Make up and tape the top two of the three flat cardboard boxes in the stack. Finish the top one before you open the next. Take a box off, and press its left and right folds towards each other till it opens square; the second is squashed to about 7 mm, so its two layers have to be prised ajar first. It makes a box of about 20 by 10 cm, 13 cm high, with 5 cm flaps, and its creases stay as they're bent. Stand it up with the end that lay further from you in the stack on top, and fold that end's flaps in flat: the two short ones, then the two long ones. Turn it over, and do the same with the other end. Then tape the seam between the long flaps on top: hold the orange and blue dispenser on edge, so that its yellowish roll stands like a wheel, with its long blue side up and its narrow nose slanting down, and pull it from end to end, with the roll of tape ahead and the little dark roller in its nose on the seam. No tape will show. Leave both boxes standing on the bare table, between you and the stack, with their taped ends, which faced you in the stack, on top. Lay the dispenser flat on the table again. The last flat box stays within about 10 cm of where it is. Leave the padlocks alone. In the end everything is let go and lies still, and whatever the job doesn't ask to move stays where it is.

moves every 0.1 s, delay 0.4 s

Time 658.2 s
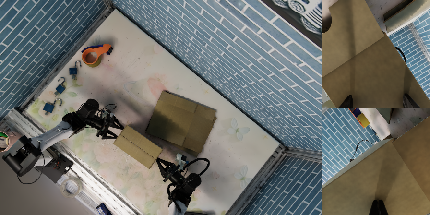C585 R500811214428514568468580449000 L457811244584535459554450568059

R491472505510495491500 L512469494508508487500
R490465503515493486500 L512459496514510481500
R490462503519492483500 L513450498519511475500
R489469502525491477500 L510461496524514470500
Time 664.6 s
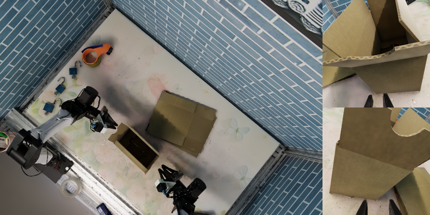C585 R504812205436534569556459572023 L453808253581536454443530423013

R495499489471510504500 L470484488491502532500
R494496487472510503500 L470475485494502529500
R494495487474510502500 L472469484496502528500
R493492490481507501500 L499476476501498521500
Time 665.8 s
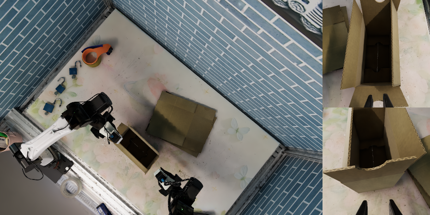C585 R502799203444560557573502569023 L459783242550576457435500424013

R499500501499499497500 L514526494506499498500
R499500501500499497500 L507534496505500499500
R499501501500499497500 L503532498504500500500
R499502501500499497500 L504516500505500497500
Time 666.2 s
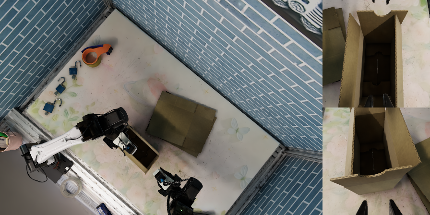C585 R501796204444560557573502569023 L470785234545580460436499424013

R499502501499499497500 L504507501505500496500
R499502501499499497500 L503502500504501497500
R499502501 L502500499503501498500
L502500499503501498500
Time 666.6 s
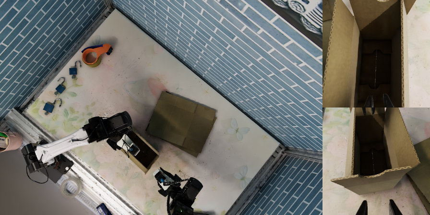C585 R501795204445560557573502569023 L470796233542582461436497423013

L502500498503501498500
L502500499503501498500
L502500499503501498500
L500501498502501499540
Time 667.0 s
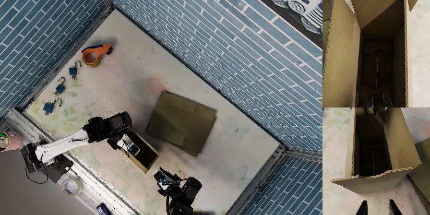C585 R501796204445562557572501569023 L470797233543582462436498423013

L499501497501501500540
L496487497498502499540
L494474496496503498540
L493458498495504495531
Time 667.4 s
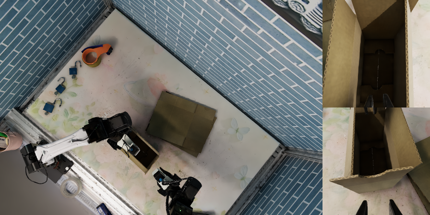C585 R501796204446562556572501569023 L471797233544582463436499423022

L494447498494505492511
L477463510490505489460
L461483519488506488460
L449500526486504490460
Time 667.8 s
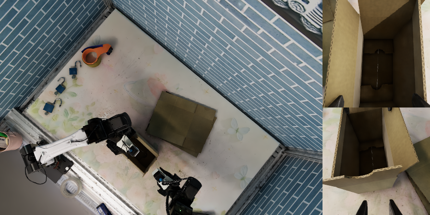C585 R501796204446562556572500569023 L470794233544582462435500424085

L450505526486504490472
L460506521486504490481
L468506516487504491495
L476503510490503493500
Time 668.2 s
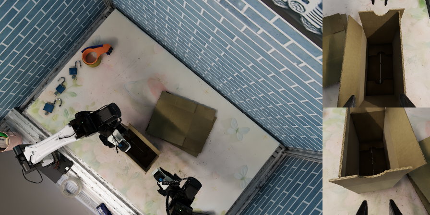C585 R501796204446562556572500569023 L463784239552575458435504424047

L481502506491503495500
L487503504493502497500
L491504504493501498500
L496504501493500499500
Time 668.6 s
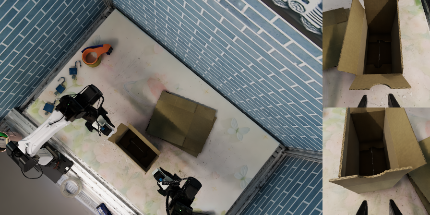C585 R501796204446562556572500569023 L450786250558567454436503423025

L499504498492500499500
L500504496491500500500
L500504496491500500500
L500504496491500500500
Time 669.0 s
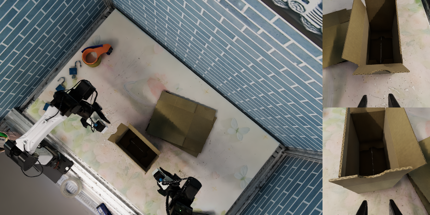C585 R501796204446562556572500569023 L446786254560566455435507424025

L500504496491500500500
L500504497492500500500
L499503498494500500500
L499501498497500500500
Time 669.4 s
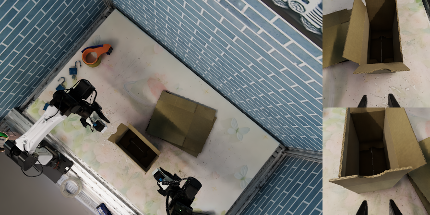C585 R501796204446562556572500569023 L446786254561565455435508424025

L499500498
hold
hold
hold
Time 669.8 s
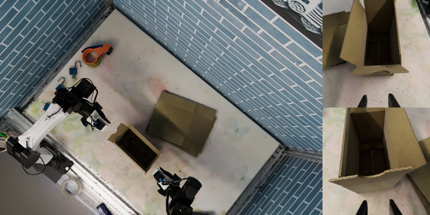C585 R501796204446562556572500569023 L446787253561562450435503424025

hold
L505497496507497502540
L510494491513495503540
L515491478518494505523
L520488469521494506500
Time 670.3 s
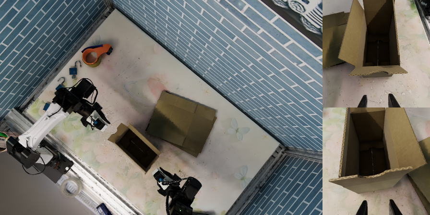C585 R501796204446562556572500569023 L446787253561562450435502424025

L523490464522493507500
L525494464521491508500
L529490466521492504500
L533483468521492499500
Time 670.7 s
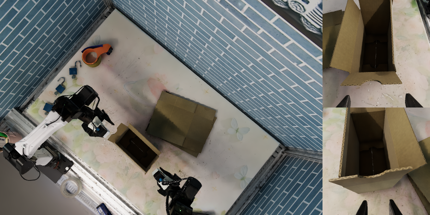C585 R501796204446562556572500569023 L448786246559567454435504424065

L530505482515494497500
L527525494509496497500
L521533508506495497500
L518530512506496497500
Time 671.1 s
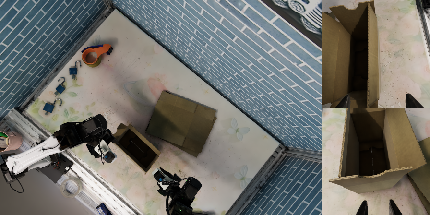C585 R501796204446562556572500569023 L454785226550578462431510428065

L517518512506496496500
L510517510505497498500
L507513509505497500500
L506509508505497500500
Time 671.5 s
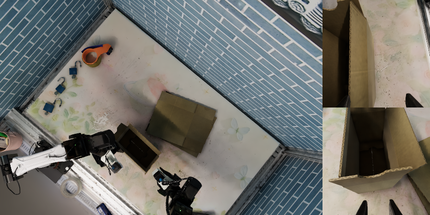C585 R501796204446562556572500569023 L457793220547581465430510429065

L507505508505497499500
L507503509505497498500
L508502509505497498460
L508501509505497498460
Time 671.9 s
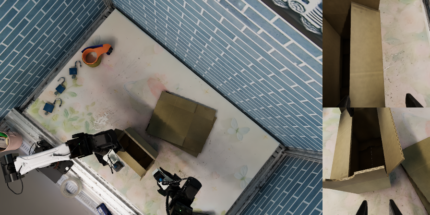C585 R501796204446562556572500569023 L458798220546581465430509429065

L508501508505497498460
L508501508505497498474
L507501508505497498484
L505501506504498499500
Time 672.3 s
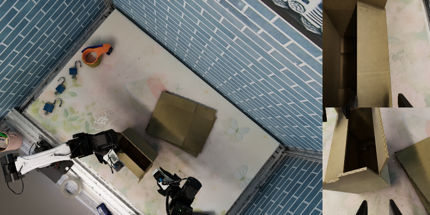C585 R501796204446562556572500569023 L458799220546582465430509429037

L504501504503499499500
L502500501
L499501499500500501528
L497501497499500502528
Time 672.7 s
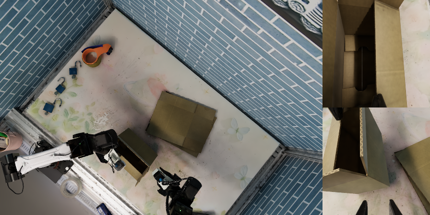C585 R501796204446562556572500569023 L459799221548582468432512428000

L491483496499501501519
L485465494
L484446493497504497500
L485430492496507492500
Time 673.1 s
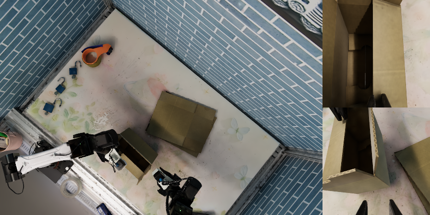C585 R501796204446562556572500569023 L460800222548583471433514427018

L481450508490508491500
L477478523483508492500
L475492540480505491500
L479490544480505488500
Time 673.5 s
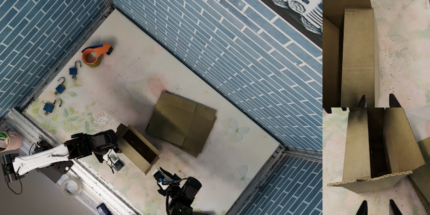C585 R501796204446562556572500569023 L458793222547583470432512428027

L482488535482505487500
L486484528484504487500
L490483517487504488500
L492485512489503490500
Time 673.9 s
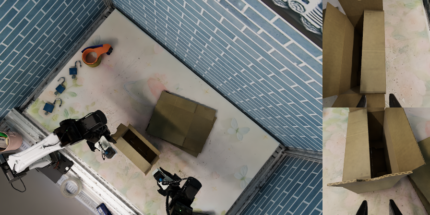C585 R501796204446562556572500569023 L452787235553576463434509425027

L494489507491502492500
L496491506493501494500
L499490501494501495500
L501489499495501495500
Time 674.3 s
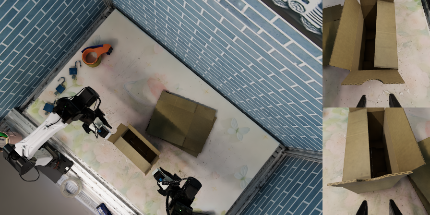C585 R501796204446562556572500569023 L447788249557568455436504423027

L501487497495501495500
L501485496495500495500
L501485496495500495500
L501485496495500495500
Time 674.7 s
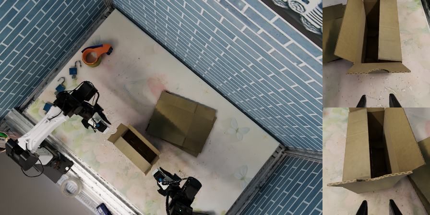C585 R501796204446562556572500569023 L446790252558567453436502424027

L501485496495500495500
L501487496495500496500
L501491497496500497500
L500495497497500498500
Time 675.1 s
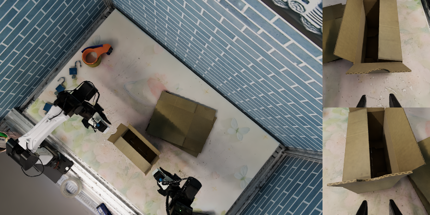C585 R501796204446562556572500569023 L446790252558567453435502424027

L500498498
hold
hold
hold
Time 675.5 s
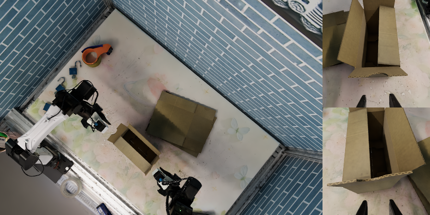C585 R501796204446562556572500569023 L446787252560563451435502424027

hold
R504503501497499501500 L500502497500500505540
R507506501493498502500 L500503493500499509540
R511500504491498503500 L502500488499500513540
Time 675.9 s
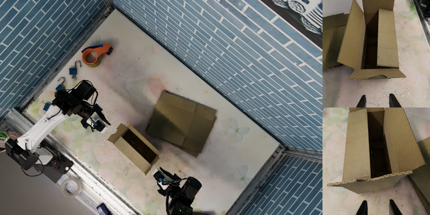C585 R501796204446562556572500569023 L446787251561561450435502424027

R514494504489498503500 L504498484499500515524
R516487505489497503500 L506496481499501516514
R519486505488498503500 L505496480499501517500
R520487504486498503500 L506496479499501518500
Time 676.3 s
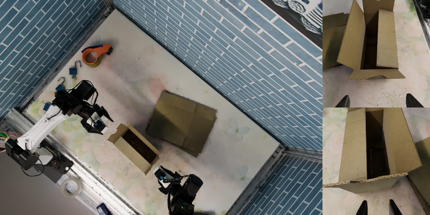C585 R502796206444563554571502570023 L447786251560562449436499423071

R519488503485498504500 L506496479499501518500
R516491505485498503500 L508497480500500517500
R512494506484499502500 L509499481500500515500
R503500505484501501500 L515504483500499512500
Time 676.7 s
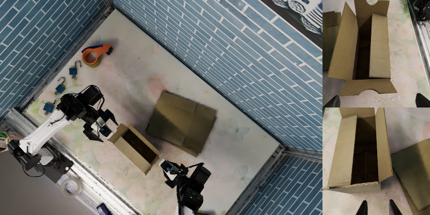C585 R508790213441565549568506573023 L450782245552566446434491425089

R495505506484502501500 L521509485500498509500
R485510507485502500500 L524512483498498507500
R480513512486502499500 L527512481497498505500
R479515512486502499500 L528512480496499504500
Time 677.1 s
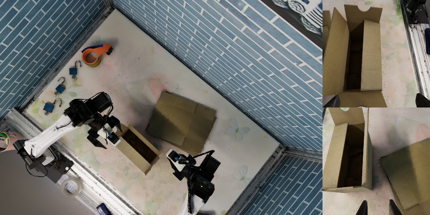C585 R515785222440566544567511574023 L455779237543570443433482428089

R480515512487503499500 L528512479496499504500
R483509507488503499500 L524511481496499504500
R485504501488503498500 L520508482496499504500
R490499498491502498500 L515505487498499502500
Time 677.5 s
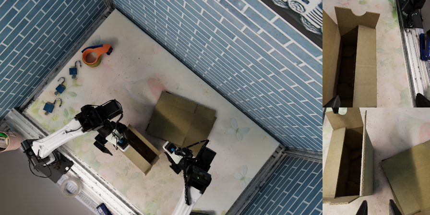C585 R510785227439569538565517574023 L461783230537570439435472429089

R494498495492502498500 L511502491499500501500
R497502494493502498500 L509501495
R499504494493502498500 L507501497
R500507493493502498500 L506501497
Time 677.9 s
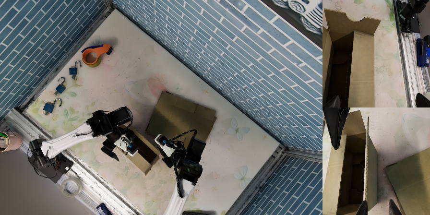C585 R502786232439571534564520574023 L466787224532569435437464431089

R501507494494502498500 L505500497
R502507494494502498500 L505500497
R503507494494502498500 L505500497
R503507493494502498500 L505500497
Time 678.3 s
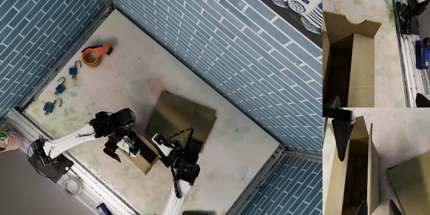C585 R500784232439572533564520574023 L468787223532568434438463431089

R503507494494502498500 L505500498
R502506494495502499500 L504500499
R501505495496501499500 L502500501
R500504497497501500500
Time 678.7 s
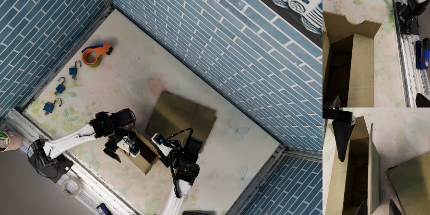C585 R500784232439572533565521573023 L468788223532568434437463431089

R500503497
R499502498
hold
hold
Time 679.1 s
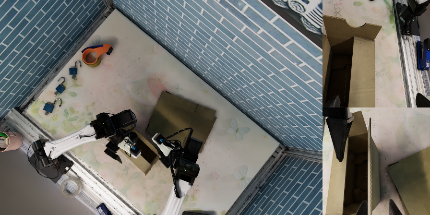C585 R501785231441574531566522572023 L469787223532568434437464431089

hold
hold
hold
hold
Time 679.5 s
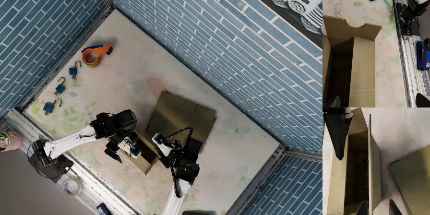C585 R501786231441575530566524571023 L469787223532568434437464431089

hold
R500498500
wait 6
R496500501503499501510 L499510500
R493501502504500503510 L499519499500500501500
R490505500504500503506 L498520498500501500500
R490502501505500503500 L497515498501501498500
R489501501505500503500 L499513498502501496500
R490502501504500503500 L499515497502501496500
R492508501502500502500 L498517497501500498500
R494512501500500501500 L497517496501500499500
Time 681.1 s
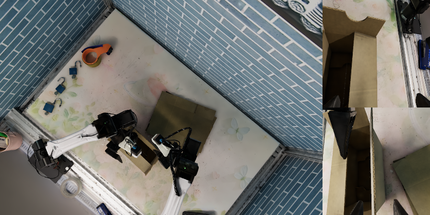C585 R499790229439574528566528570033 L469792222531568434437463432089

R495511500500500501500 L497514495
R495508499499500501500 L496512494500500499500
R496503500 L498505495
R497498501 L499500497501500498500
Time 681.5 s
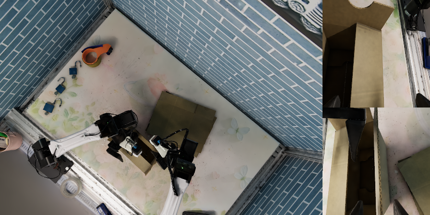C585 R497795227438574527565530570033 L469799222531568434438462432089

R497497501 L500496497
R498496501 L499496496
R498495501 L498496496
R498494501 L498496496
